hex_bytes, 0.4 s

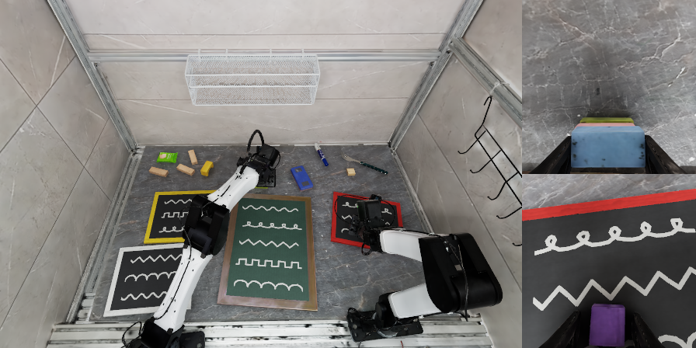R 368 877 460, 22 79 57, 94 0 -35, 49. L 6 851 644, 2 86 51, 100 -1 -4, 60. Camera 898, 1 78 62, 100 -1 0

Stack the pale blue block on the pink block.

7F77FF8067FC7F77FCDD37F97FF8017FB7ED7FD15B
